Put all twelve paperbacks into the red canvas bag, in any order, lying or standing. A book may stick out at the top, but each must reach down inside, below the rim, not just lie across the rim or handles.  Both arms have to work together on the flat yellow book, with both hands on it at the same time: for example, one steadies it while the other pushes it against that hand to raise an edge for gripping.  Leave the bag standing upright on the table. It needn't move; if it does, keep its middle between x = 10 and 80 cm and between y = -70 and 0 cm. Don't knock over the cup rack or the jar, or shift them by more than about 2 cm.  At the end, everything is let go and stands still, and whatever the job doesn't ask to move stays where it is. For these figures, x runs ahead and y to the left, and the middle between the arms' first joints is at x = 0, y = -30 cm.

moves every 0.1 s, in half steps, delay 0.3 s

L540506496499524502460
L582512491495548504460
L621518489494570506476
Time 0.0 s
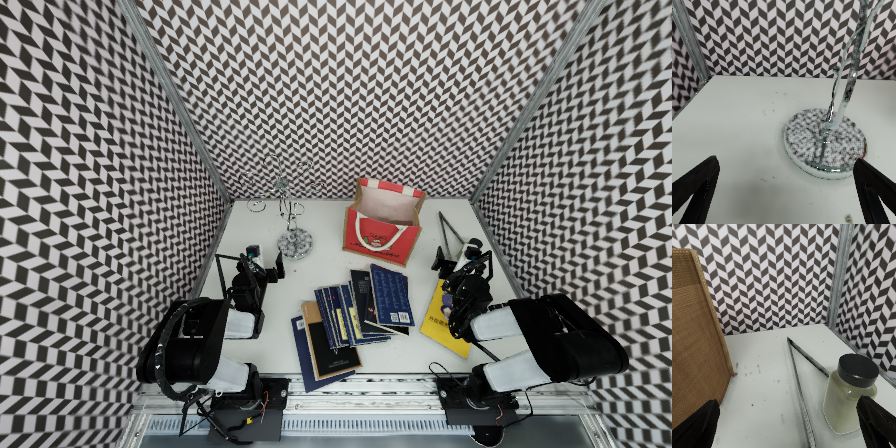C551 R595666356522507597597501477094 L439670357499518598600499501094

L645524484493582508495
L651528493493584508500
L651524504496584507500
L644520524500578504500
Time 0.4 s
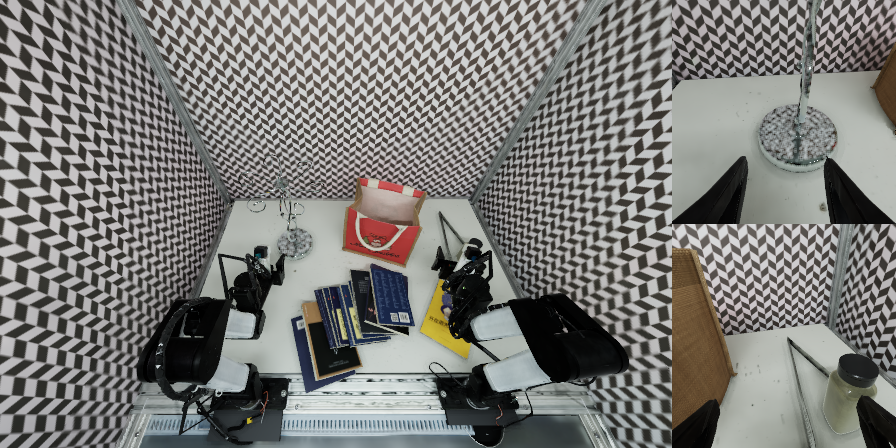C551 R595666356522507597597501477094 L449671356519519596598500481052

L638522534498572503500
L629530545499564502500
L622536550499558502500
L610542561498548499500
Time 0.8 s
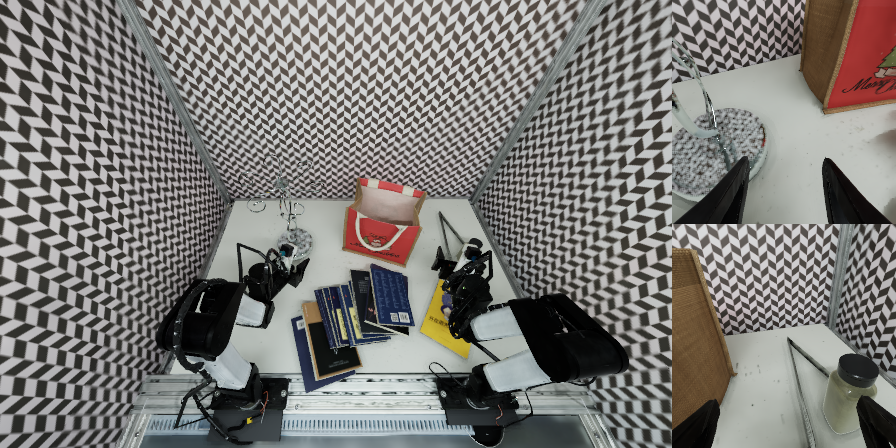C551 R595666356522507597597501477094 L471676358554523581583500444050

L601546570498538499500
L594536568497524501500
L587530561497512501500
L583518552496506502500
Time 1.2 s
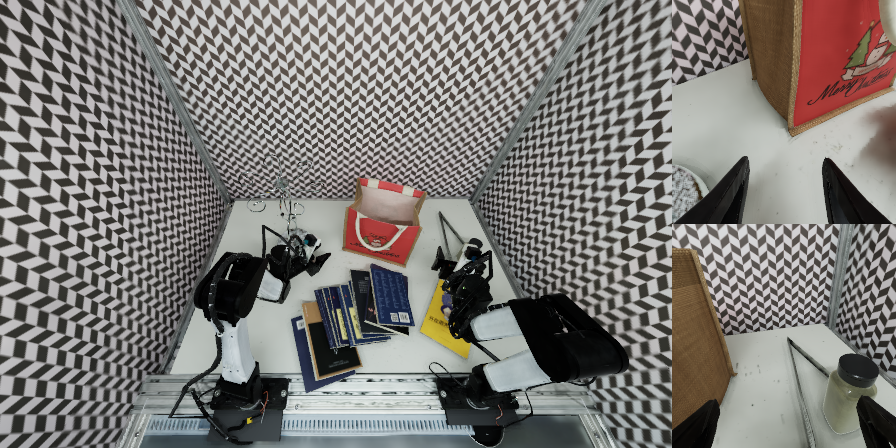C551 R595666356522507597597501477094 L489682369574523563565500424050

L578516553
L560514555493498503500
L550516556492498502500
L540518557490496501500
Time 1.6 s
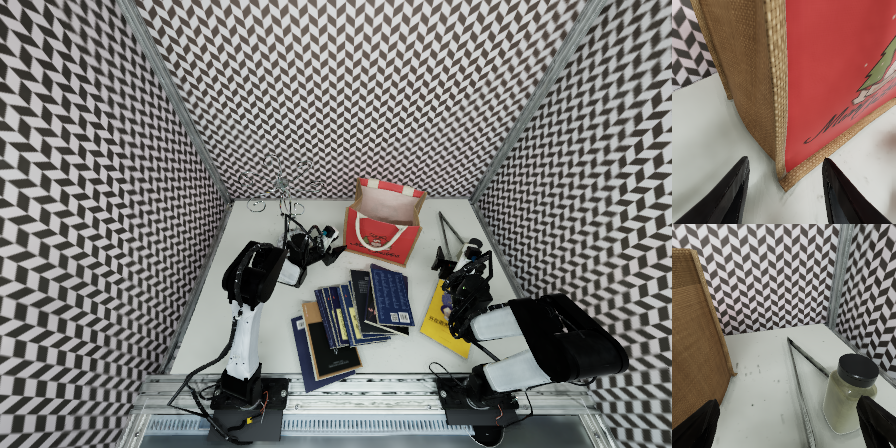C551 R595666356522507597597501477094 L504685379580522556558501418050

L540520557490496501500
L542518555490496501500
L544518555492498502500
L542514551495498501500
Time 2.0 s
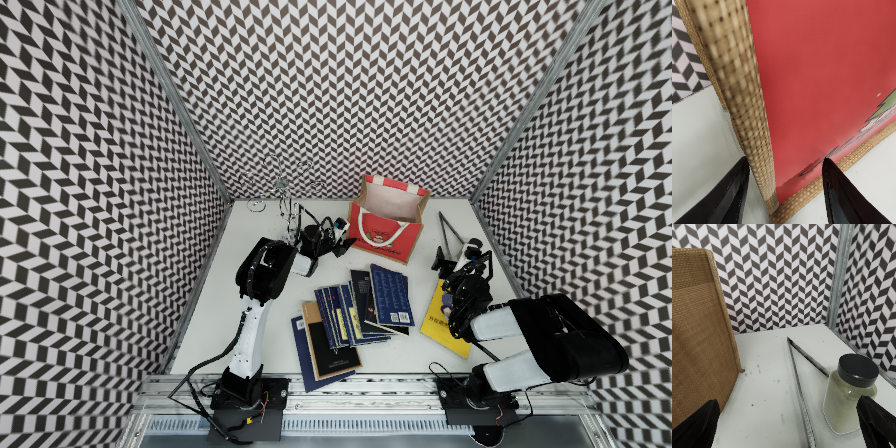C551 R595666356522507597597501477094 L513685388580522556557502418050

L538510546496498500500
L523512528
L512514514495498501500
L505514508495498501500
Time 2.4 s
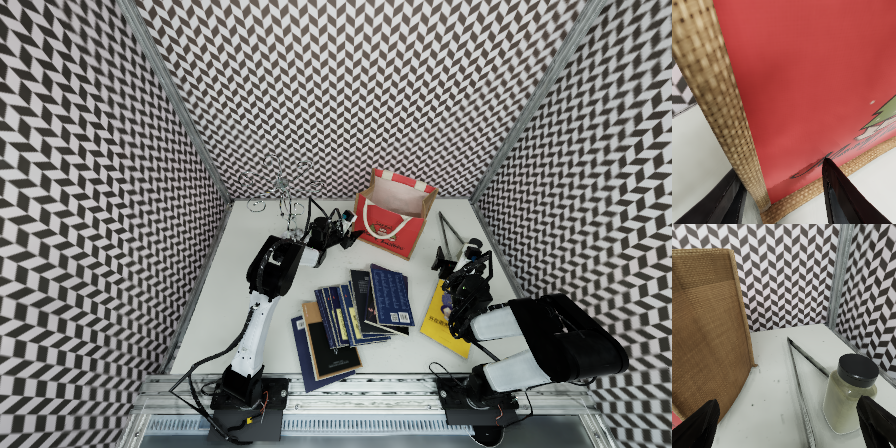C551 R595666356522507597597501477094 L520685396580521556557502418050

L503512507
L505510508
L505510508
L504508505
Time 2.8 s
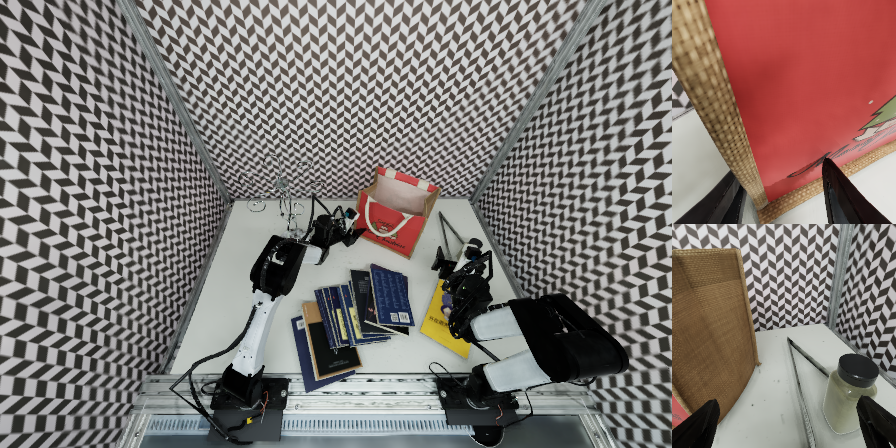C551 R595666356522507597597501477094 L522685398580522556557502418050

L502506501
hold
hold
hold
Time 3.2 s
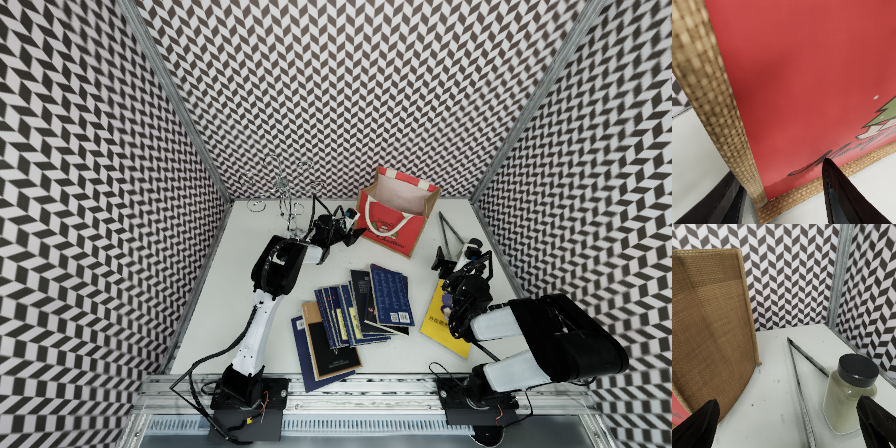C551 R595666356522507597597501477094 L522686399580523556557501418050

hold
R487522495480482486491 L478490471501502498540
R477542488462462470491 L456480441504502498540
R474538477455448459495 L427480396484504495524
R469534470453438453500 L415450374471504490500
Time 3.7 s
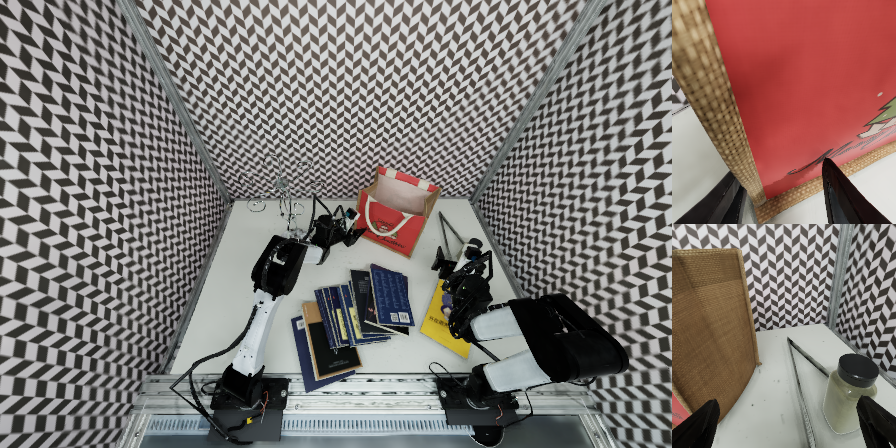C551 R595666356522508597598501478092 L522687399579523556558500418059

R465536465451432454500 L420422377455502482500
R463538464450428456500 L435420382438500479500
R464532462452426460500 L461444390422498479500
R463530457453424462500 L474472391411496481500
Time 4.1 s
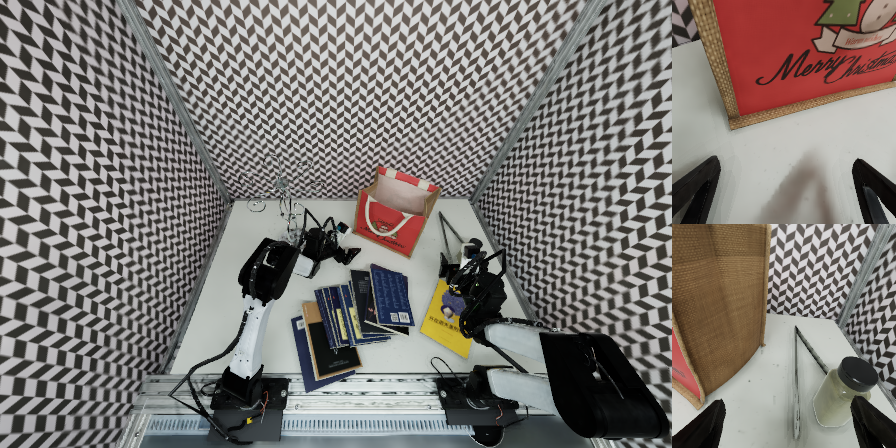C551 R595667352506521598598481497086 L511691381579534552558487420092

R463530452453424465500 L484490399404494485500
R462524447454422468500 L486498403402490485500
R464522443454422472500 L493494407403488486500
R464524439453422477500 L500484414405484487500
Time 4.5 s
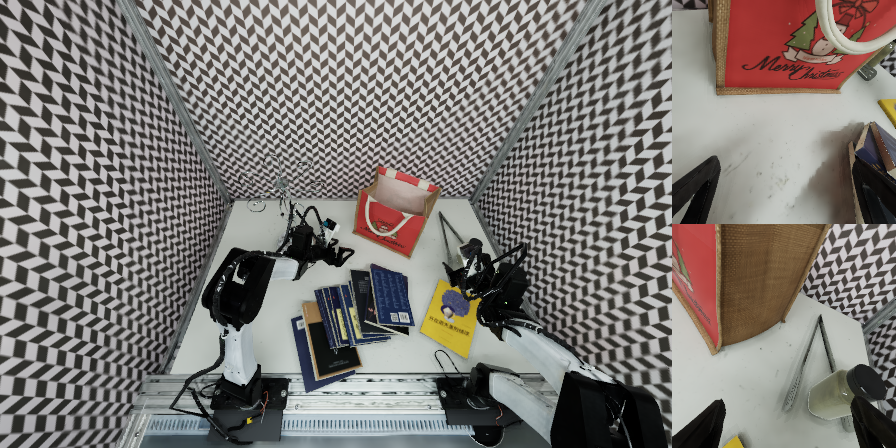C551 R595667349485541590588464531086 L505680368581541543558457431092

R463530433450422482500 L510472422408482487500
R462530428451422485500 L516462430413480485500
R461526430453422488500 L521460433420480485500
R462522431454424491500 L519462437426480488500
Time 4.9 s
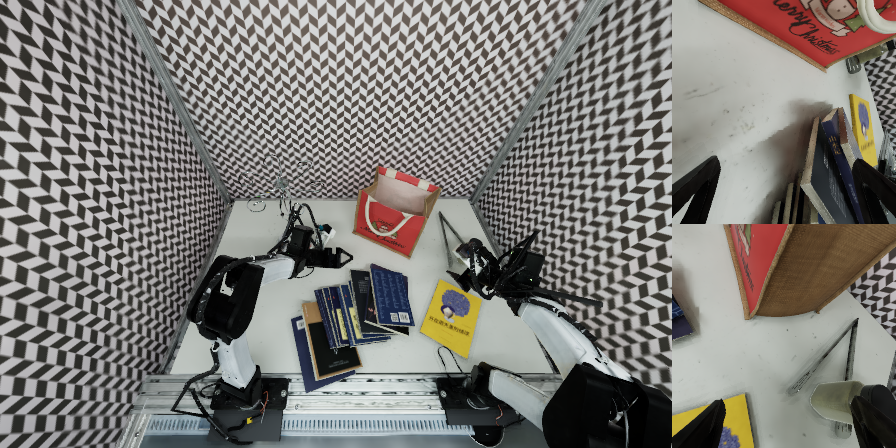C551 R594668345467562571566461564086 L504681358580553528560429463092

R458524433455424497500 L516464449443486489500
R456524434455424501500 L515462460460490490500
R444538441458426508500 L509464473477496491500
R435548445462428512500 L505466480488498493500
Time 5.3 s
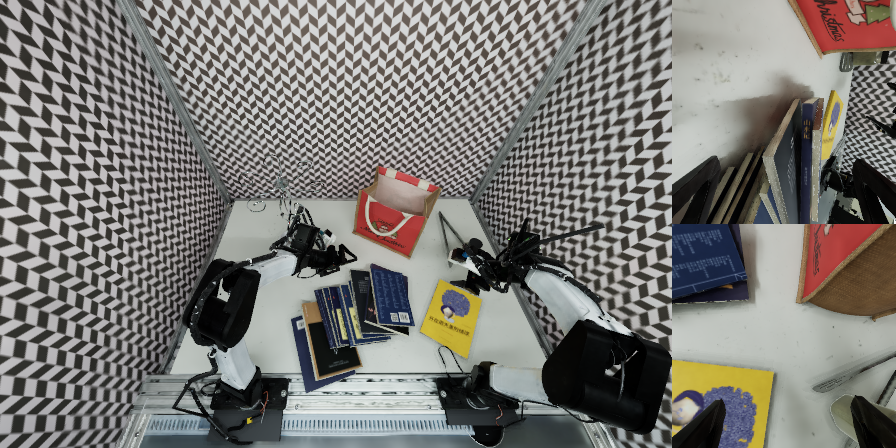C551 R592671340453578542535473589086 L507678351580558515559419499092

R423564454471444522500 L504466486495502492500
R416574466477458531500 L503466488500502493500
R425564466481478531500 L503466488501504494500
R433556464481492531500 L504466489502504492500
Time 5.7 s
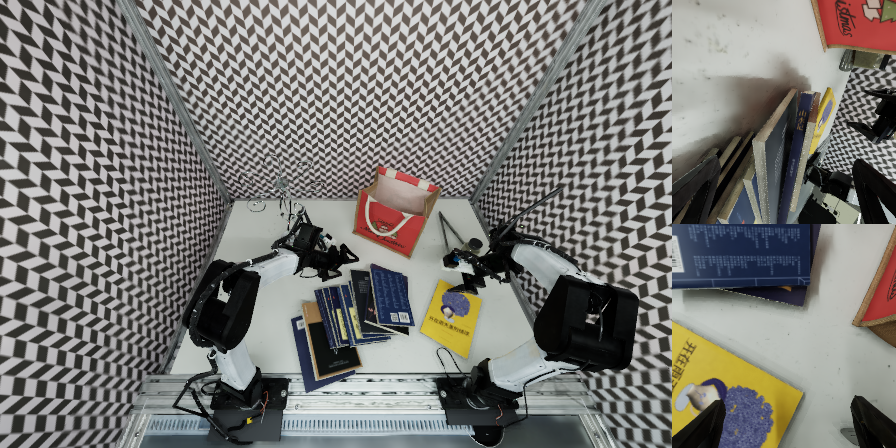C551 R585679337443581510502489599086 L508678349580559511558420513092

R455526471488498523500 L503470490504504493500
R472504485491500518500 L501484494
R480494490495502513500 L500496496
R482492487493502512500 L499504497
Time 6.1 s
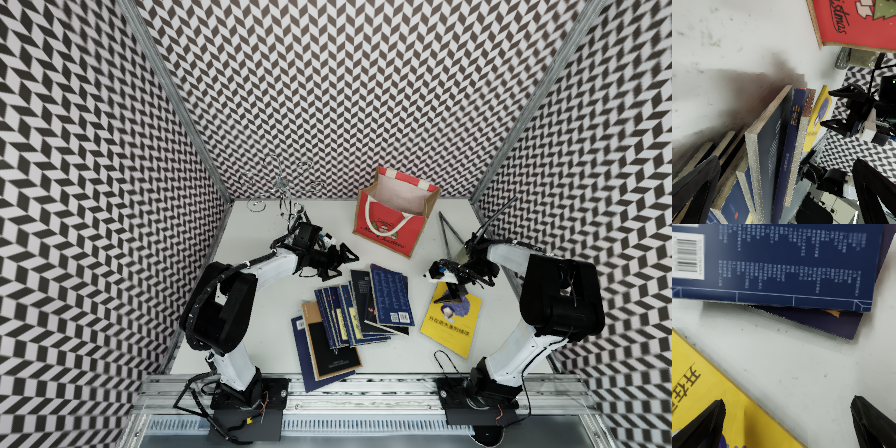C551 R575691332435575494489498599086 L508675348581558511556418513092

R483492485491500511500 L499506497
R484492481488500512500 L498506499
R486494480488500509500 L498506499
R490496482489500507500 L498506499
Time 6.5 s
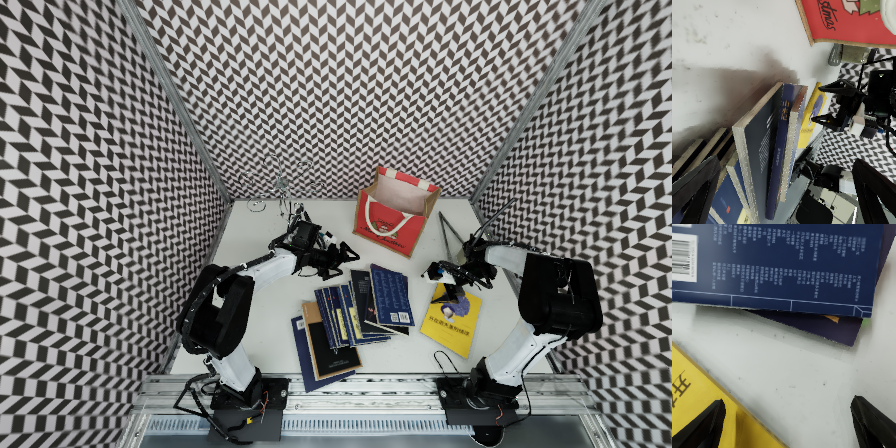C551 R574692333433574496489495599086 L509673347582556510555417512092

R494498487493500503500 L498506499
R496498491 L498506499
R499500495 L498506499
L498506499
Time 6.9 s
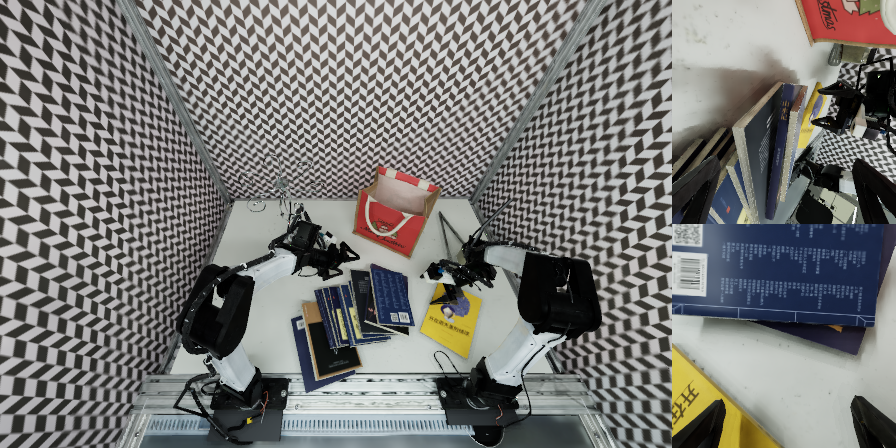C551 R573691332430571494490499599086 L509673347582556510555417512092

L498506499
L498506499
R496514502502500504500 L529526499497508498500
R491528504502500508500 L558544500493518491500
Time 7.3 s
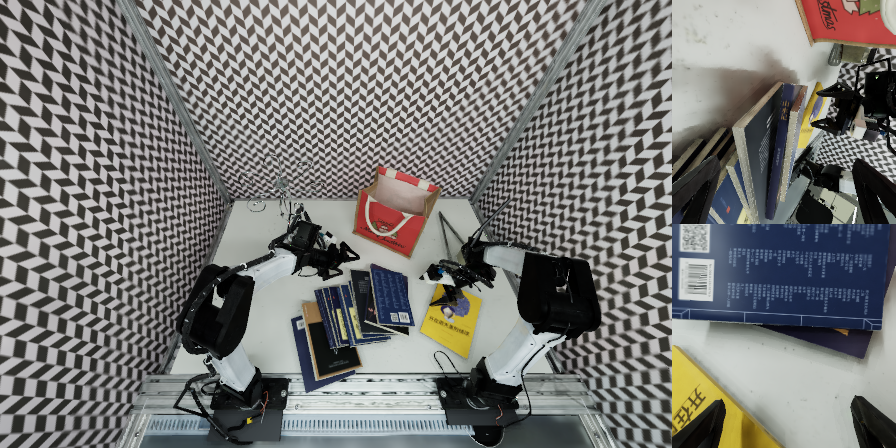C551 R572691331429570493490500599086 L509673347582556510555417512092

R489526503502500508500 L583558498492524490500
R490520505502500504500 L590552502490524489500
R495508509 L571518510497516493500
R498502511 L553494513499510497500
R501502510 L531480511499502502500
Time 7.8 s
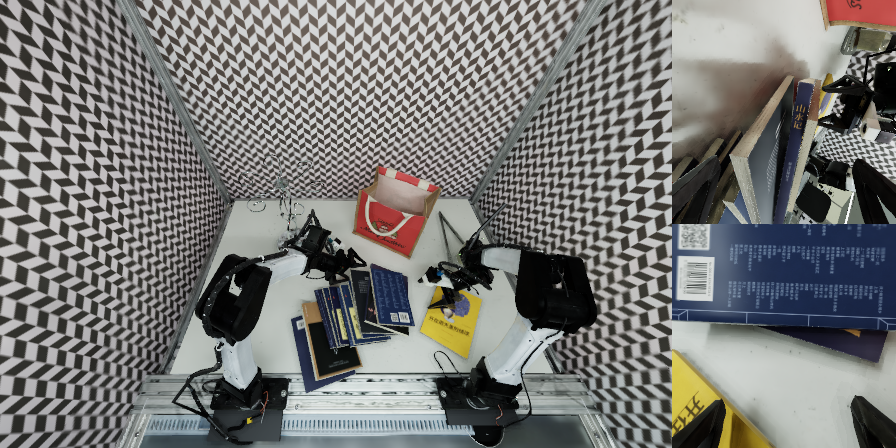C551 R571694329427568491490502599086 L516682345583556500556418513092

R500502507 L520480510496498507500
R500502507 L519478507493496519500
R500502507 L523476504494496529500
R499498509 L529474506495496539500
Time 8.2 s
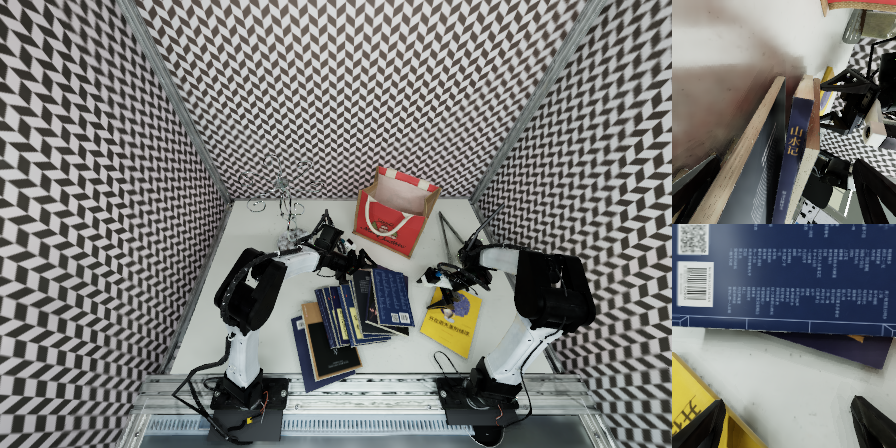C551 R570694329427568491489502599086 L524683345583555494556417510092

R498498508503502502500 L527480505496496546500
R484498507502502513500 L524490503493496550500
R469500505501502522500 L521498501494496552500
R452502502499502529500 L514506499495496551500
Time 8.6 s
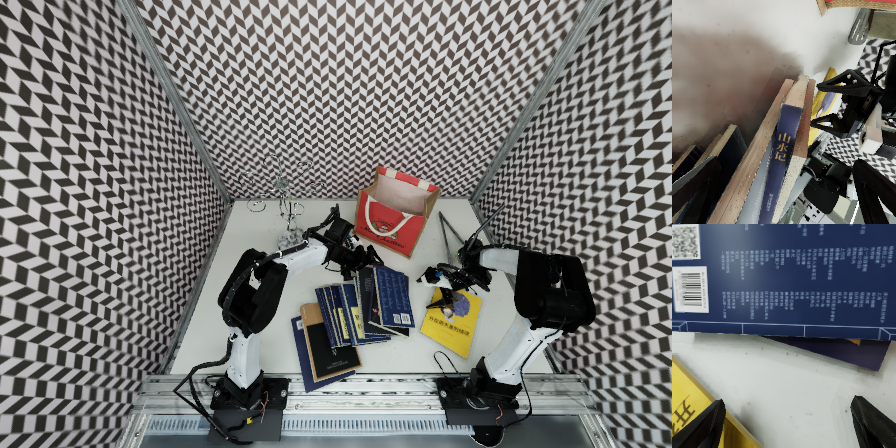C551 R570694330427568492489500599086 L529678346576565493565425510092

R443506498496502535500 L509510496496496546500
R442504500496504523500 L502516492496496546500
R440506499496504511500 L500522488493496550500
R439506489495498504500 L506524490494494541500
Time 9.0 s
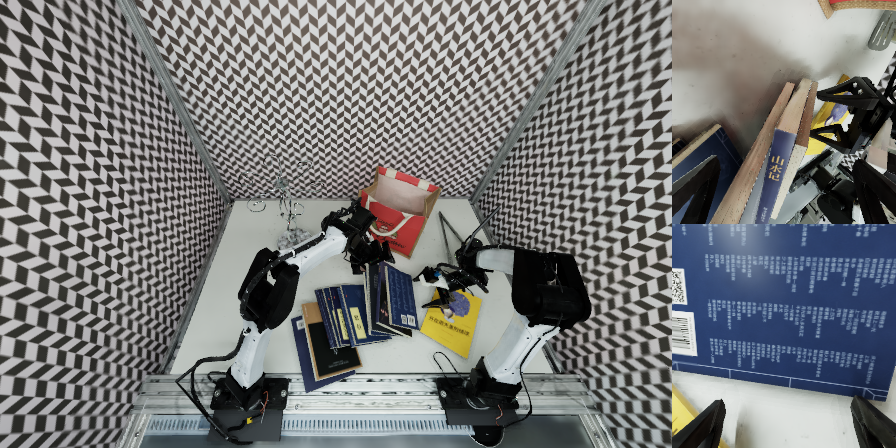C551 R566695330421561493490498599086 L535675347560580493580440508092

R444506480496494500500 L512522488495494532500
R465508481493496496500 L503518488494494522500
R480510483490498497500 L504510493497494512500
R489510484490498497500 L504506498499494506500
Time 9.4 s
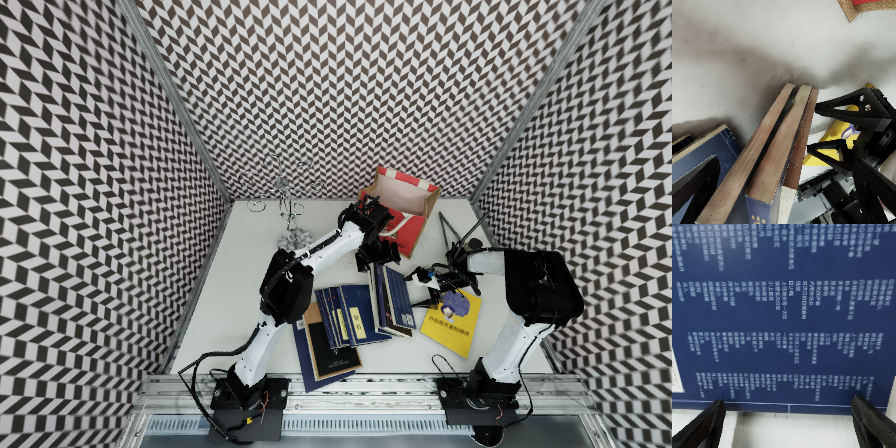C551 R557694331416553495491496600086 L538677347544590493590457507093

R491510483491498495500 L505504499498494503500
R491510483493496496500 L505504499498494503500
R491512483493496496500 L507504497498494503500
R491512483493496496500 L507504497
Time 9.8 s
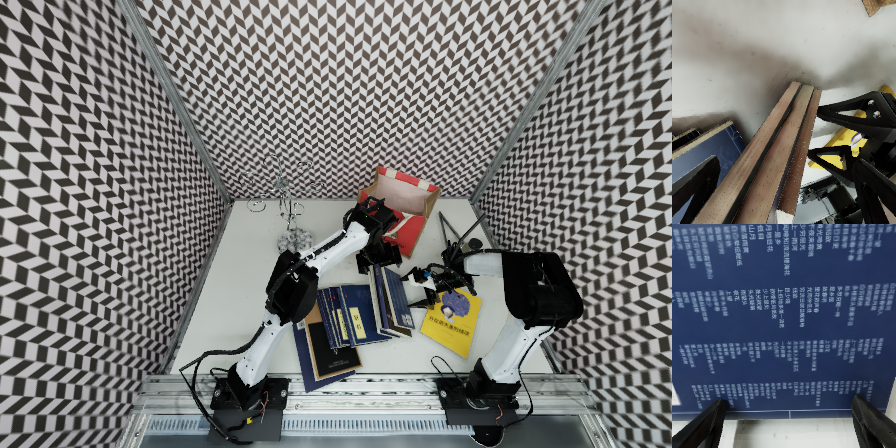C551 R555694331415553495492496600086 L537678346538592492592462508093

R493512484493496496500 L507502497
R493510484493496496500 L508502498
R493510484493496496500 L507500500
R493512484494496494500 L505498499
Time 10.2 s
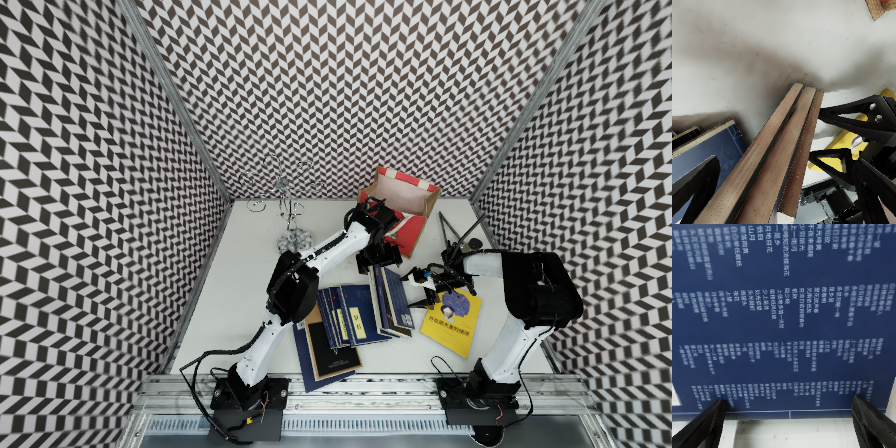C551 R555694331415553495492496600086 L537679346537593492593464511093

R493512484494496494500 L504498500
R493512484494496494500 L504498500
R493512484494496494500 L504498500
R493512484494496494500 L504498500
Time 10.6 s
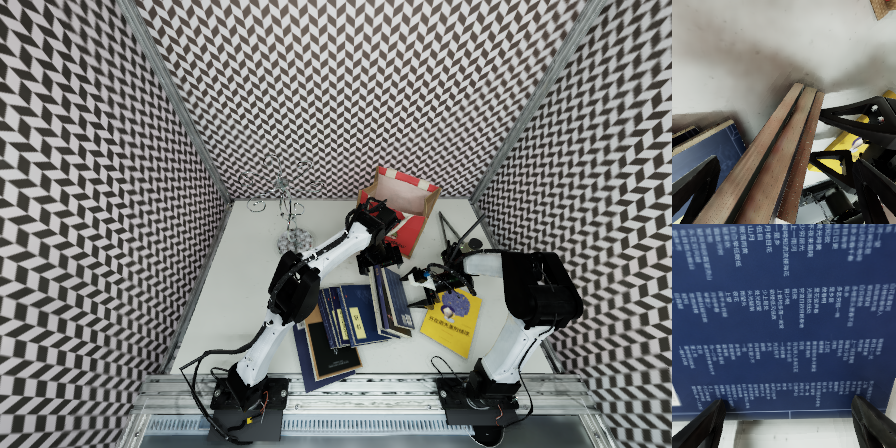C551 R555694331415553495492497600086 L538679345536593492593465511093

R493512484494496494500 L504498500
R495512485494496494500 L504498500
R495510485494496494500 L503498499
R493510484494496494500
R493512484494496494500
R495512485494496494500
R495512485494496494500
R494512483494494494500
R493510484494494494500
R495510485494496494500
R495510485494496494500
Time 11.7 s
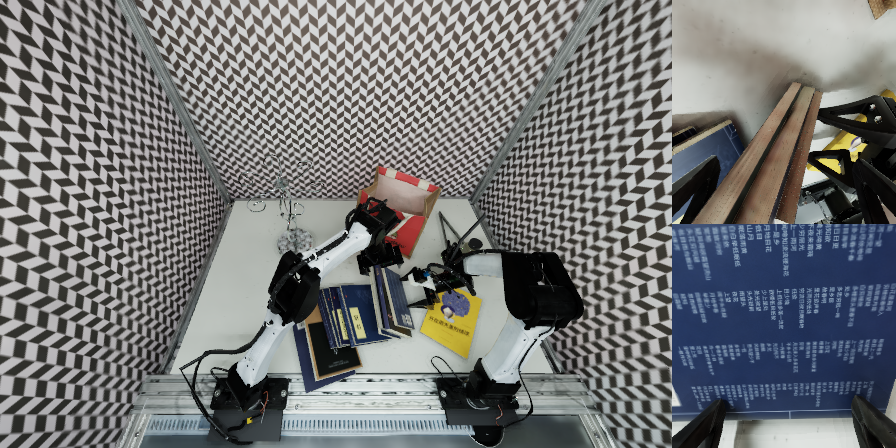C551 R555694331415553495492497600086 L538679345537593492593464511093

R495512485494494494500
R495510485494494494500
R495510485494494494500
R496512484494494494500 L497498501
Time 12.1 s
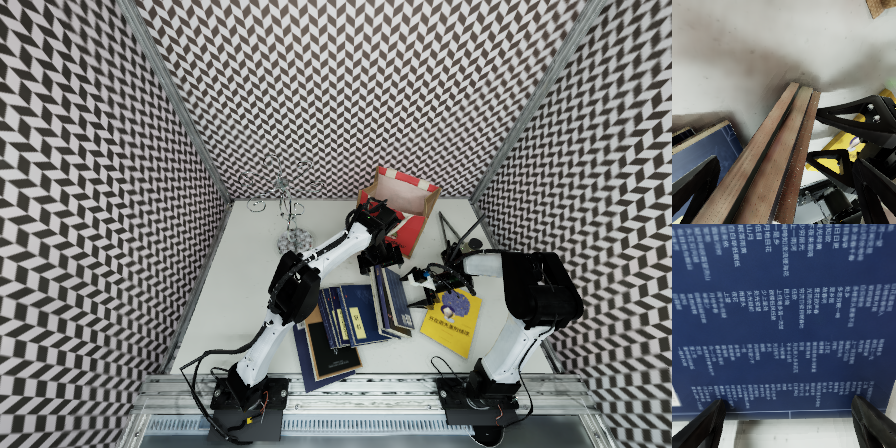C551 R555694331415553495492497600086 L538679345537592492592464511093

R513506478491492495508 L497498501500500500460
R533502473491490495508 L498498499500500500460
R552494475490492489505 L498496499500500500460
R569486486492494486500 L497498501499500502460
